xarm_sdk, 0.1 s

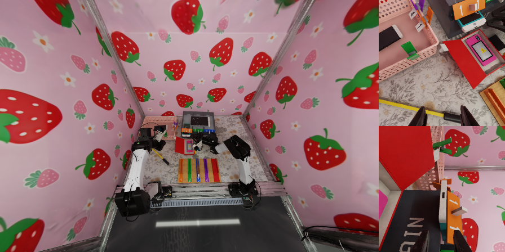R 406 39 101, 45 89 -6, 5 4 100, 31. L 291 274 208, 55 -32 -77, -50 -86 0, 40. Camera -119 87 893, 63 -2 -77, -3 -100 0
right.set_servo_cartesian([405.6, 38.5, 101.1, 93.5, -1.6, 153.3])
right.set_gripper_position(278)
left.set_servo_cartesian([291.0, 274.4, 207.8, -179.7, -39.6, -30.4])
left.set_gripper_position(363)

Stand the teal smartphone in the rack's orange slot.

right.set_servo_cartesian([405.5, 38.7, 101.1, 93.5, -1.7, 153.3])
right.set_gripper_position(290)
left.set_servo_cartesian([290.9, 274.3, 207.7, -179.7, -39.6, -30.4])
left.set_gripper_position(364)
